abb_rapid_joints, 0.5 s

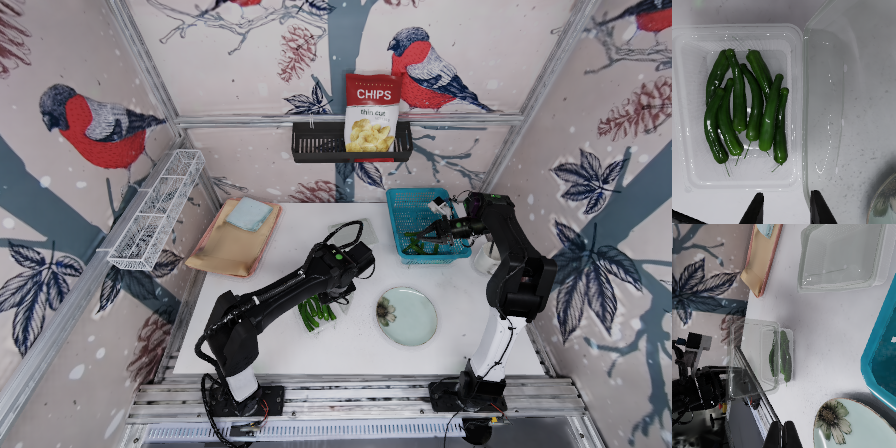R joints -8 117 109 -86 -62 -20, 397 -212 222, 9 89 -45, 21 -46 -86, 0. L joints -50 101 90 -74 -14 -74, 249 68 151, 24 10 -96, 41 -91 1, 27. Camera -107 60 898, 64 -1 -77, -2 -100 0
T_ROB_R: MoveAbsJ [-8.1,117.4,108.6,-85.8,-61.8,-20.5], vmax, fine, tool0;
T_ROB_R: g_MoveTo 0.0;
T_ROB_L: MoveAbsJ [-50.3,100.7,89.7,-73.8,-14.2,-74.0], vmax, fine, tool0;
T_ROB_L: g_MoveTo 26.8;

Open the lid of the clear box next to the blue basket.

T_ROB_R: MoveAbsJ [-8.1,117.4,108.6,-85.5,-61.9,-20.5], vmax, fine, tool0;
T_ROB_L: MoveAbsJ [-51.3,113.8,109.8,-81.9,-14.3,-75.4], vmax, fine, tool0;
T_ROB_L: g_MoveTo 26.5;
